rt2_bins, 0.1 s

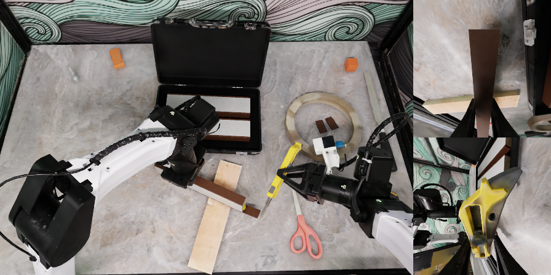R 261 -172 118, 39 85 -35, 3 -39 -92, 36. L 277 48 67, -4 -10 -99, 89 -45 1, 22. Camera -1 7 840, 45 0 -89, 0 -100 0

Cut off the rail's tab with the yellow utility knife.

0 129 131 128 131 129 132 255 128 128 128 128 128 128 255
